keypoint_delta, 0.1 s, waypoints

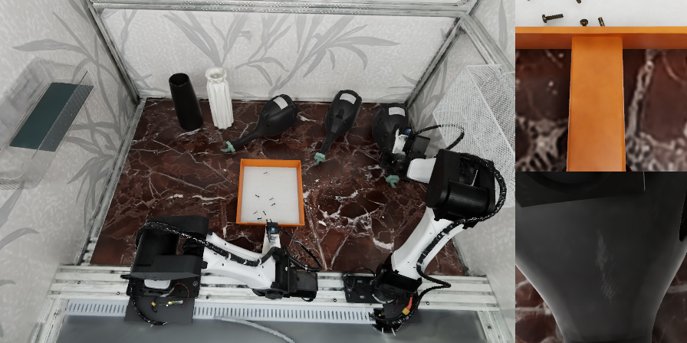R 483 814 569, 14 70 70, 98 2 -22, 44. L 40 809 219, 1 79 62, 100 0 -2, 28. Camera 832, 0 85 53, 100 0 0

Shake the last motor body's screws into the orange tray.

R499500499539502490454500509 L500499501472502499528502497
